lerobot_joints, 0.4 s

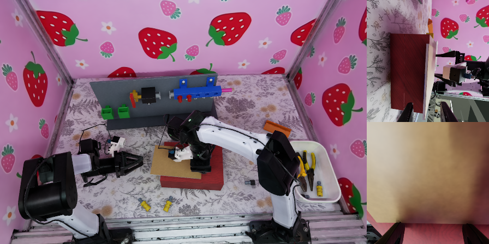R joints 50 116 95 -81 7 -32, 235 -58 92, -3 -21 -98, 99 -15 0, 70. L joints 10 95 33 -18 80 -8, 252 180 91, 18 -97 -18, 3 -18 98, 30. Camera -90 42 874, 55 -4 -84, -5 -100 1
{"right_j1.pos": 50.2, "right_j2.pos": 116.2, "right_j3.pos": 95.4, "right_j4.pos": -81.4, "right_j5.pos": 7.1, "right_j6.pos": -31.5, "right_grip.pos": 75, "left_j1.pos": 10.2, "left_j2.pos": 95.5, "left_j3.pos": 32.5, "left_j4.pos": -17.6, "left_j5.pos": 79.7, "left_j6.pos": -8.1, "left_grip.pos": 32}

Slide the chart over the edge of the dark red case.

{"right_j1.pos": 50.9, "right_j2.pos": 116.8, "right_j3.pos": 96.6, "right_j4.pos": -80.2, "right_j5.pos": 6.2, "right_j6.pos": -30.4, "right_grip.pos": 75, "left_j1.pos": 10.2, "left_j2.pos": 95.5, "left_j3.pos": 32.5, "left_j4.pos": -17.6, "left_j5.pos": 79.7, "left_j6.pos": -8.1, "left_grip.pos": 32}
